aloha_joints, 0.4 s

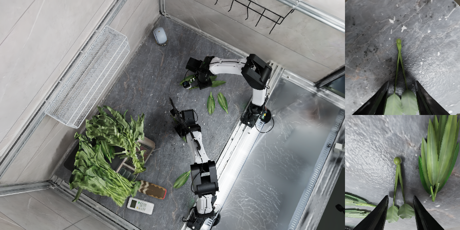R joints 3 109 67 -49 0 -47, 327 -290 19, -1 0 -100, 76 -65 -1, 50. L joints -50 119 79 -34 -9 -28, 305 -20 17, 30 -10 -95, -36 -93 -1, 53. Camera 235 199 1312, 11 -19 -98, -86 -50 0
[-0.873, 2.086, 1.385, -0.587, -0.165, -0.484, 0.55, 0.049, 1.901, 1.172, -0.851, 0.004, -0.814, 0.52]

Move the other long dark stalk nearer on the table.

[-0.864, 2.086, 1.373, -0.567, -0.157, -0.476, 0.56, 0.048, 1.906, 1.161, -0.846, 0.005, -0.815, 0.53]
